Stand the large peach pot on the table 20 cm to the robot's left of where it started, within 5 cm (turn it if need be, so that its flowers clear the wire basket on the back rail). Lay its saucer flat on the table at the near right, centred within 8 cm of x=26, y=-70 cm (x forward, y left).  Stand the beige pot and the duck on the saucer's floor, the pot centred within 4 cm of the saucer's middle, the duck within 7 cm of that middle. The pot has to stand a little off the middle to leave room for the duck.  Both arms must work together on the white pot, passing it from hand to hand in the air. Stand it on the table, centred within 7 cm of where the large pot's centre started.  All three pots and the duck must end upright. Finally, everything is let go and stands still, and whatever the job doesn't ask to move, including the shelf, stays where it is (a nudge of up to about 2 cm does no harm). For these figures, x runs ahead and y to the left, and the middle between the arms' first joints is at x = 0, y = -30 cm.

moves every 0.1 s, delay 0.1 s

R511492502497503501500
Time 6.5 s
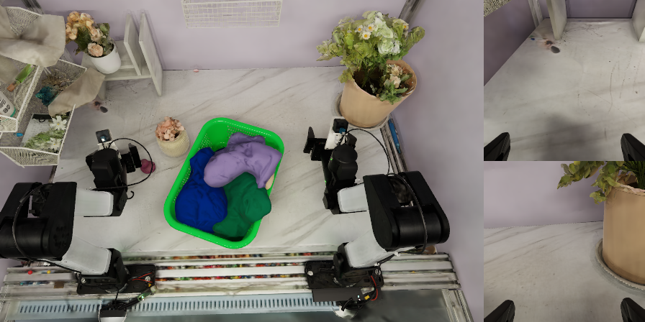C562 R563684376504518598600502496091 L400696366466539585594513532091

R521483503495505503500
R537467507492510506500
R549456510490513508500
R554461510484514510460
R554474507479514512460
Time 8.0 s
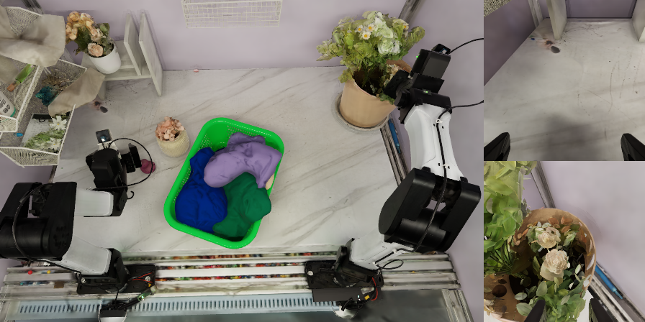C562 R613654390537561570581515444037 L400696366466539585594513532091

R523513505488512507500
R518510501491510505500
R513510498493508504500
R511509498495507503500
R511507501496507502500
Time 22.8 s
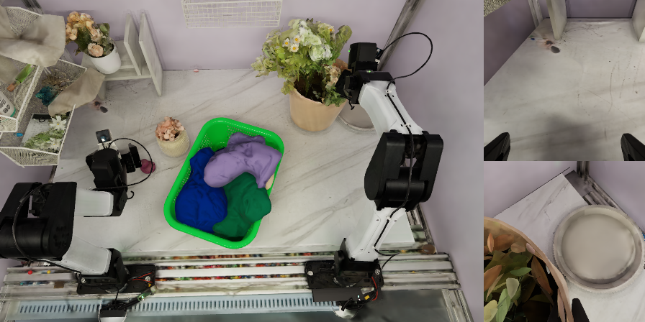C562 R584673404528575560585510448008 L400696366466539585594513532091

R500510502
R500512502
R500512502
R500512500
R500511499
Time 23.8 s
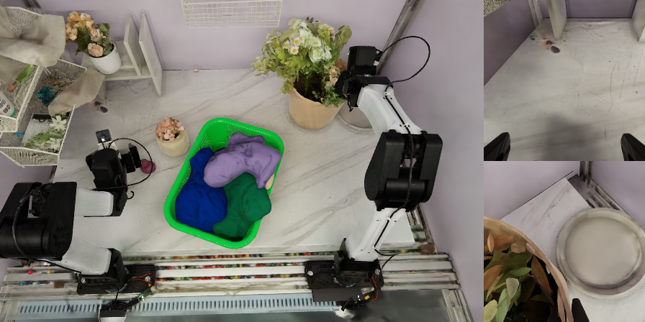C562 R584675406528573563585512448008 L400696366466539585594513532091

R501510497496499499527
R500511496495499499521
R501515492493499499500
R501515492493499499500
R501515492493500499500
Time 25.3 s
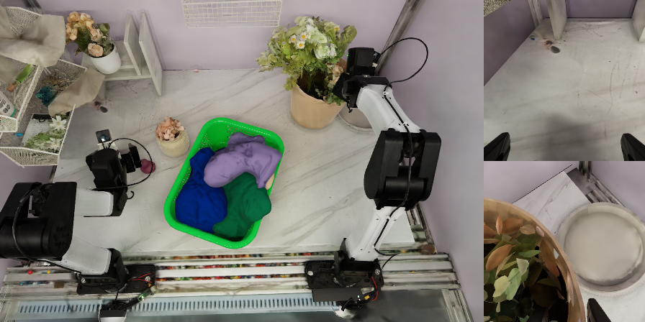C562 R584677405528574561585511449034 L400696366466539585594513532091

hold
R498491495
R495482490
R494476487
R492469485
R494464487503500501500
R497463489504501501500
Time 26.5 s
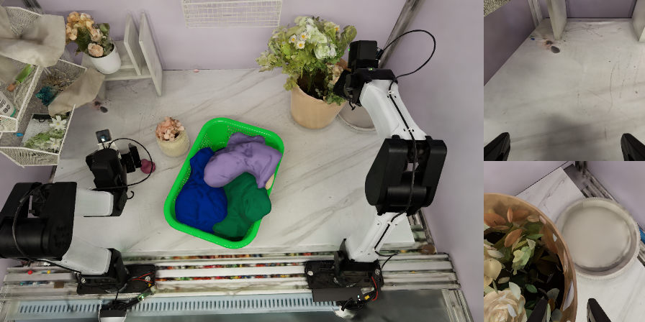C562 R583667400528577557584509446034 L400696366466539585594513532091

R527472489502514510500
R528496486499516513500
R527516484497518516500
R525530486497519516500
R522537487498519516500
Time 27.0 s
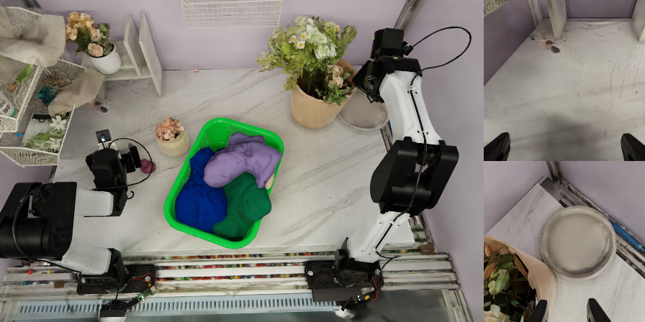C562 R596664396531580551570518431034 L400696366466539585594513532091

R515536489498516514500
R514536492500516513500
R516535495501516513500
R517535495502516512500
R517533495502515511500
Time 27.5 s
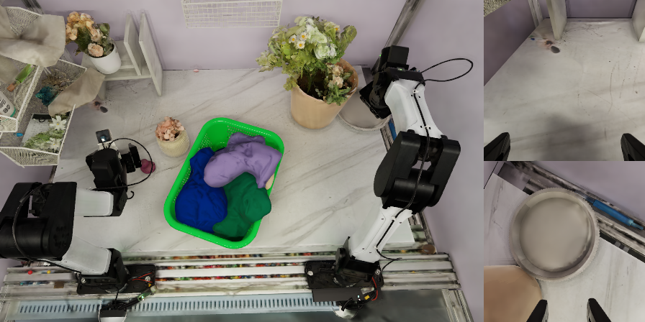C562 R601679392529586541554521419034 L400696366466539585594513532091

R514529496502514510500
R511523498503512509500
R509518500503511508500
R508516499502509507500
R507513499502508506500
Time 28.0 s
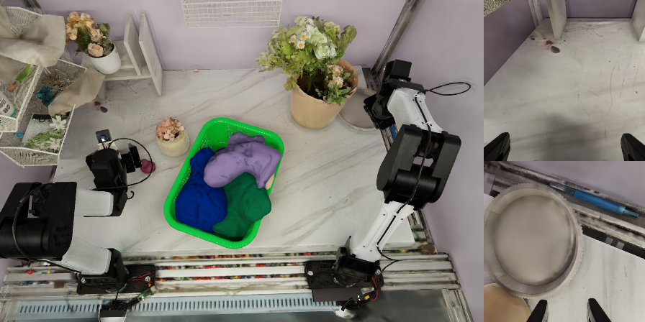C562 R606689389527589536540524412034 L400696366466539585594513532091

R506512498501507505500
R505511497501506505500
R505509498501506505500
R505509497501506505500
R505510497501506505500
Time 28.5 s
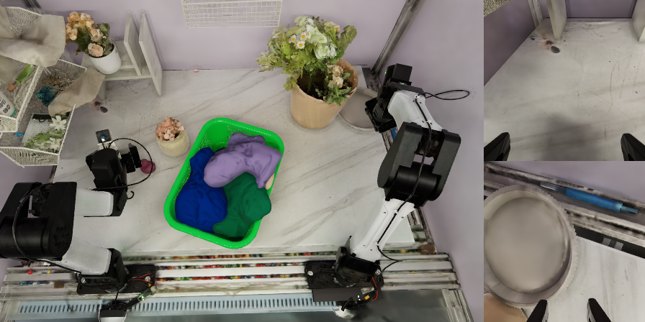C562 R608693389527590535535525410034 L400696366466539585594513532091

R504509497501505504500
R503507498501504504500
R502505499501503503500
R502503499501503503500
R502503499501503503500
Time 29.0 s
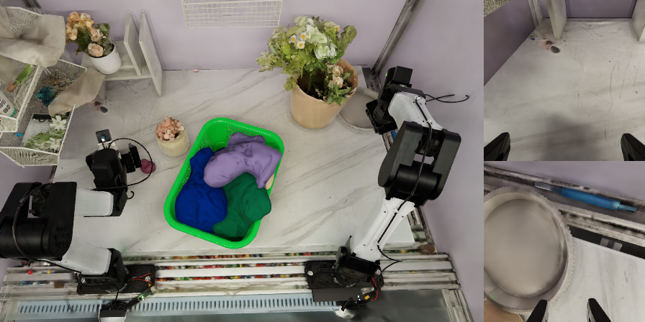C562 R609695389526590534532525409034 L400696366466539585594513532091

R502503498500502503500
R501503498500502503500
R500502499
hold
hold
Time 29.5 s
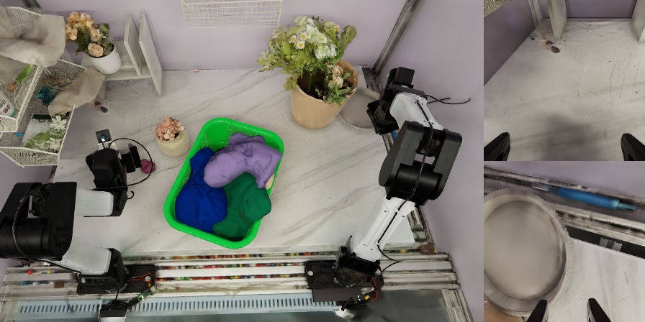C562 R609696388525591534529527408034 L400696366466539585594513532091

hold
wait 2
R504509503
R509517506
R512524510
R513523512
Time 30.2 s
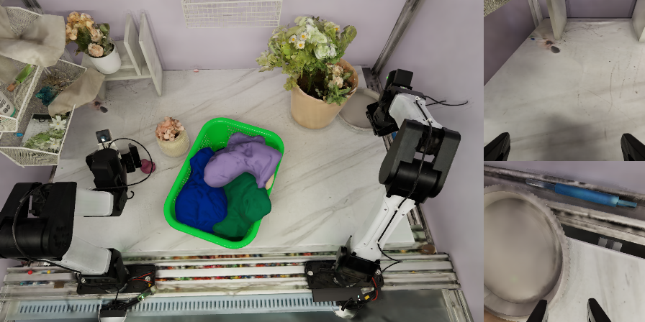C562 R610700388524592532528525407034 L400696366466539585594513532091

R512516514503499498500
R510509515504498497500
R508505515504498497500
R507504514504498497500
R507503513504498498500
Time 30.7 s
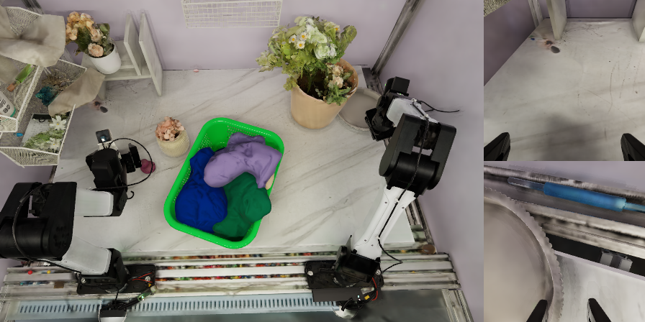C562 R612709390524592530526524407034 L400696366466539585594513532091

R507500512504498498500
R507499511503498498500
R507499511503498497500
R506499512503497497500
R506497511503497497500
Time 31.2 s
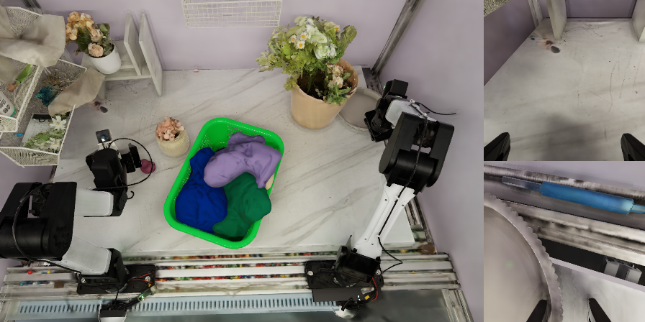C562 R613712391523592531526524407034 L400696366466539585594513532091

R505495511503498497500
R505495509503498498500
R505495508503498498500
R504495507503498498500
R504495507502498498500
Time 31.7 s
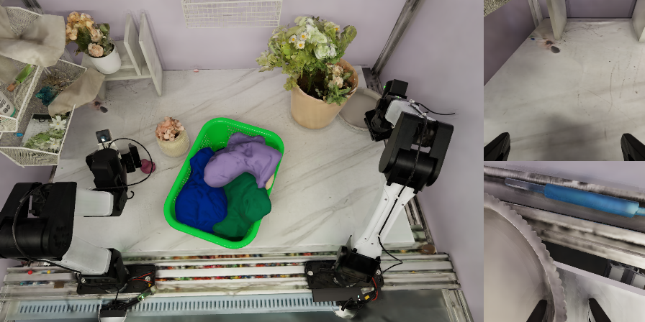C562 R614712392524592532527525407034 L400696366466539585594513532091

R503496506502498498466
R502496505502499498466
R502497503501499499486
R501498501500500499493
R501498501500500499493
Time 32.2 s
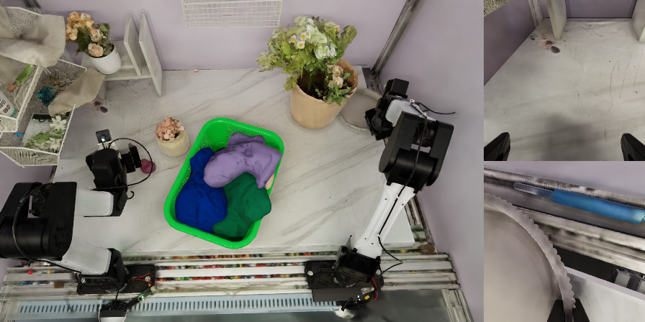C562 R614712394524591534529526408008 L400696366466539585594513532091

R501499501500500500493
hold
hold
hold
hold
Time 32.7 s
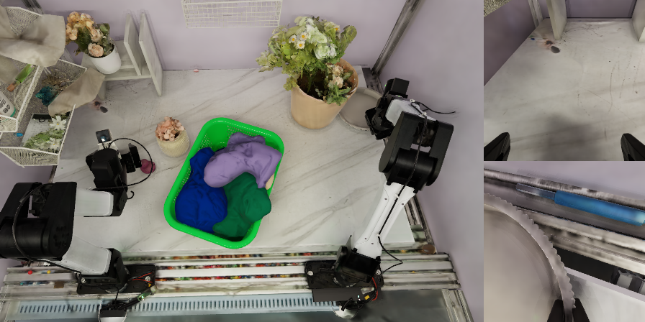C562 R615712394524591534529527408008 L400696366466539585594513532091

hold
R500493499
R500487499
R499484497
R499482495
R499482491
R499478490502499499493
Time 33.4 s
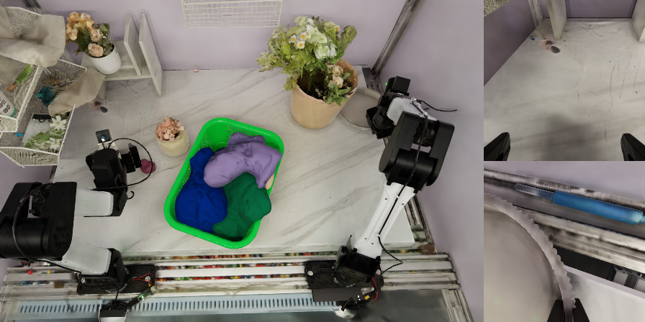C562 R615711393524592531529524407008 L400696366466539585594513532091

R499476487503498499493
R498477483503497499493
R497482479502496499493
R497487476502495500493
R496491471503494500493
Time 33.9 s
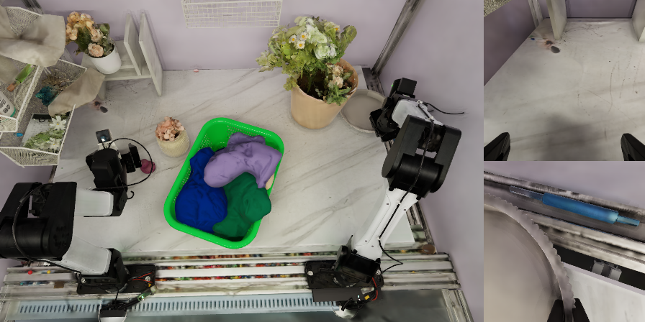C562 R616707388524592531530524408008 L400696366466539585594513532091

R497492467504493500493
R496491463505491499493
R496490463505489499493
R496490466506488498493
R495492467506487498493
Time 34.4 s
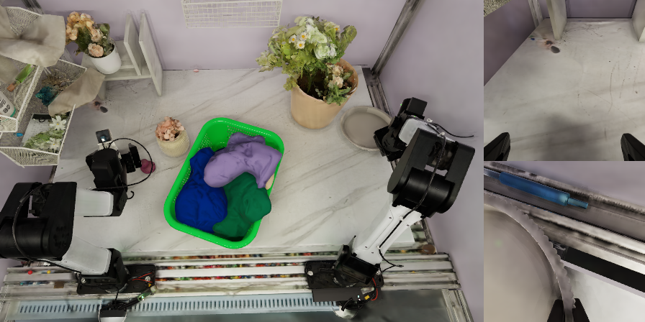C562 R616708369520593531537522410008 L400696366466539585594513532091

R493494466506485498493
R492495467505484499493
R491494468505482499493
R490494469505481499493
R487495470505479499493
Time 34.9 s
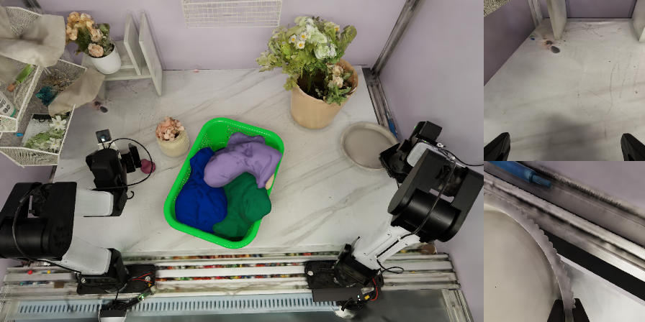C562 R616709354516592535548523415008 L400696366466539585594513532091

R484495471505478500493
R482495475504476500493
R480496476503475500493
R476497477503473501493
R473498477502472502493
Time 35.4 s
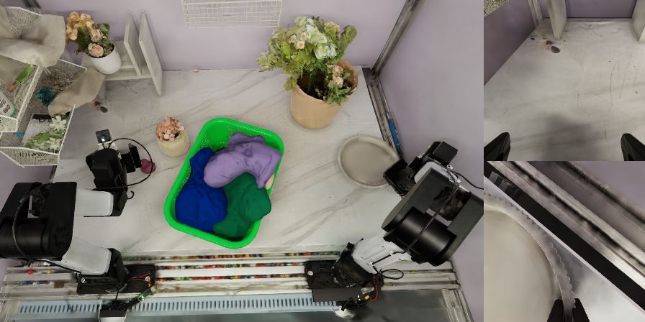C562 R614708342508591540568524430008 L400696366466539585594513532091

R471497480502470503493
R469496483502469503493
R467496487502468503493
R466494490502468503493
R466492495502468504493
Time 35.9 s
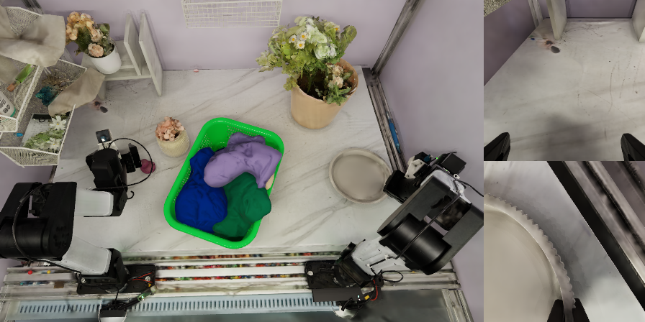C562 R610707336496592539585523453008 L400696366466539585594513532091

R468490498503470504493
R472490502504473503493
R473494502503476504493
R474500501502480505493
R475504502502483506493
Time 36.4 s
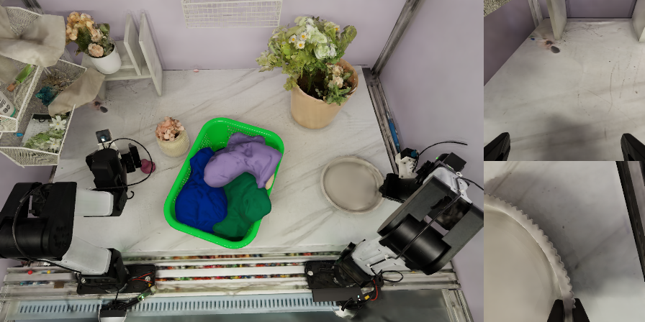C562 R605705335486592537596522481008 L400696366466539585594513532091

R478508501502488506493
R481509502502491505493
R482508502502493505493
R482509501502495506493
R482511500502496506493
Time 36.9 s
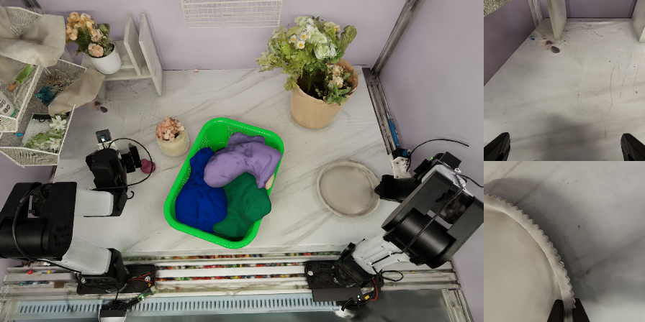C562 R603708336482592535597522491008 L400696366466539585594513532091

R482511499501497506493
R482511498501497506493
R483510499501497506493
R484509498501497505493
R485508497500497504493
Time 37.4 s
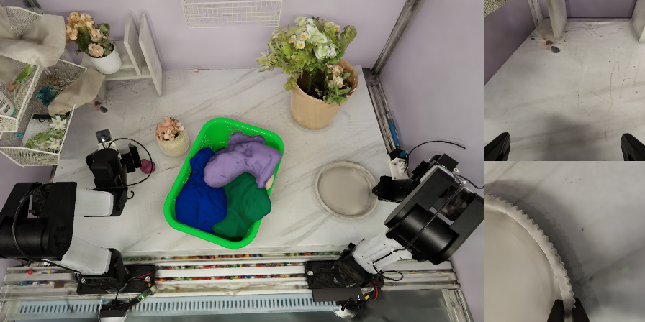C562 R602710336480591536597524493008 L400696366466539585594513532091

R486507496500498503493
R486506496500498503493
R486506496500498503493
R487506496499498503493
R490504497499498502527
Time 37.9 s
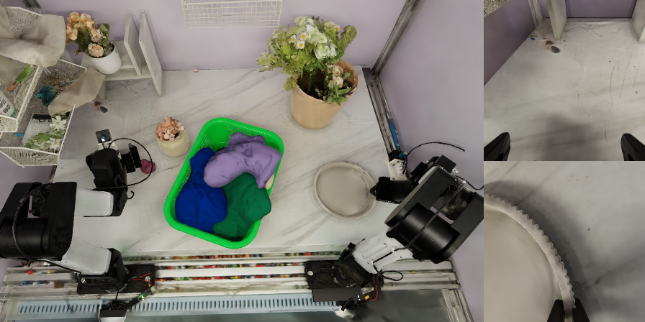C562 R600711336477590536596527493008 L400696366466539585594513532091

R494502498500498501527
R497501498500499501520
R498499499
R498499499
hold
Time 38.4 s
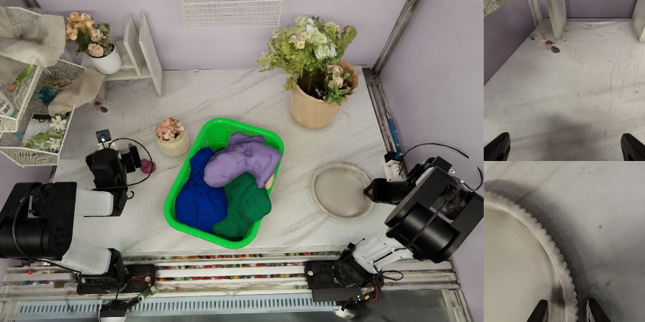C562 R599712336477590536596527495034 L400696366466539585594513532091

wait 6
R501489496 L500491508501498500500
R503479494 L500482516502497500500
R504475494 L500471525504495500500
R507473498 L500465529505494500500
R506476499 L500465527504493499500
R500472498504497500540 L499461531504491499500
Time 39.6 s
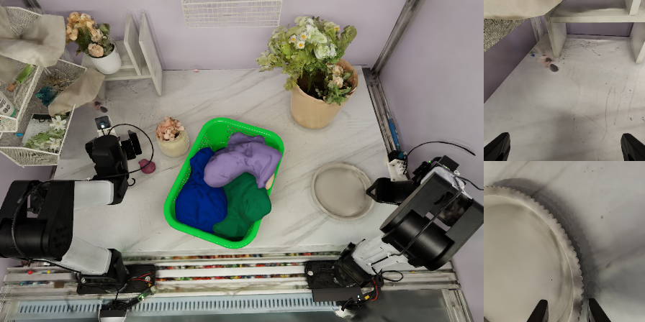C562 R598707333475591535596528495034 L401687375463535586593512535091

R496466499507495501540 L498457535504490499500
R493466502508494501539 L498460534504490499500
R491471504508494502519 L497470530502490500500
R490477505507494502510 L497481525499491500500
R487479507508493503500 L497482524498491500500
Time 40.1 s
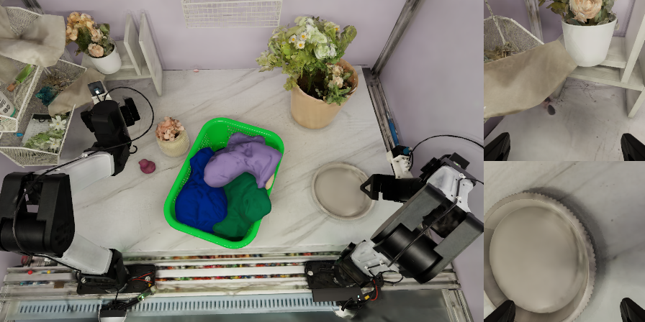C562 R596698332472588538595530502090 L401668390456526586590507544091

R485477510510491502500 L497477526500491499500
R484476512512490502500 L498474526501491499500
R480474514513488502500 L498475526501492499500
R476473515514487503500 L499477526500492500500
R475472516514487503500 L499477526500492500500
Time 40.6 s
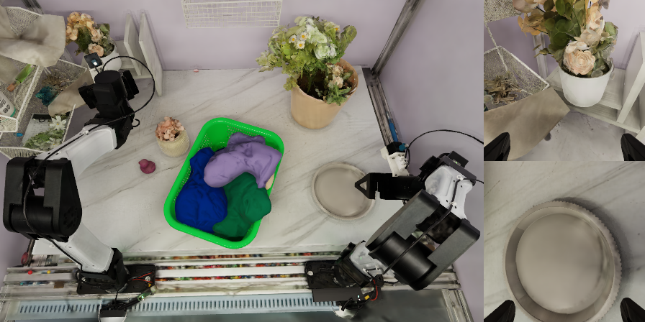C562 R588691334462582543593534516091 L400653403448521583585504552091

R471471518516486504500 L499477527500492500500
R469469519517485505500 L499477527500492500500
R474472517515487504500 L499484521499493500500
R472471518516486505500 L499490516499494500500
R469469519518486505500 L500494513498495500500
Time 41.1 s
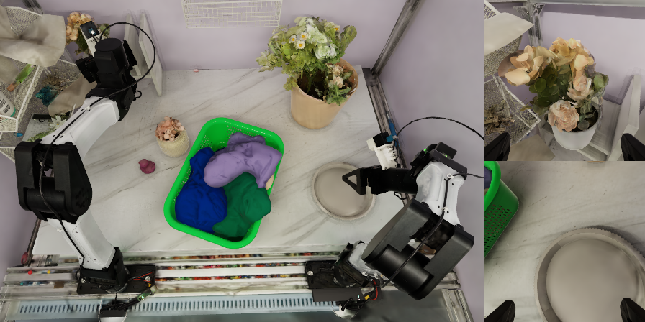C562 R578685338451573547587536535091 L400642414442517580581501558091

R474473516516488504500 L500498510498496500500
R473471517517488505500 L501498508498496500500
R472469519518487505500 L501500507498497500500
R476473518516489504500 L501501506498497500500
R474470520518488505500 L501503504
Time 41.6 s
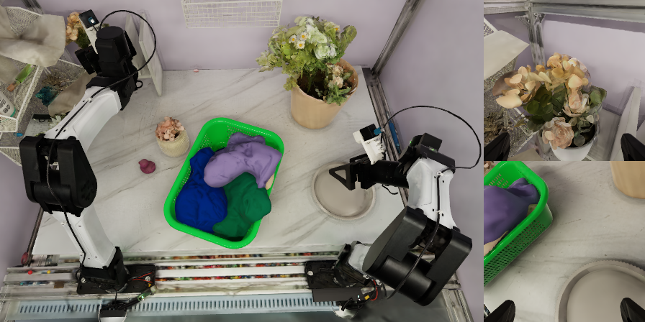C562 R566678342437562547576537553091 L400638417440516578579501561091

R472467521520488506500 L501506502
R476470520518490505500 L501506502
R474468521518490506500 L501505502
R472466522519489508500 L502505502
R475470519517490507500 L501504502
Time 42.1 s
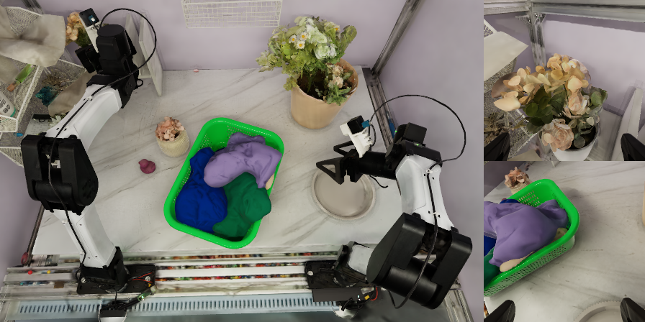C562 R553670347425548545563531571091 L400638418438517577578502562091

R473468520517490508500 L501503501
R471467521518490509500
R473470519516491508500
R472469519516491509500
R470469519516490511500
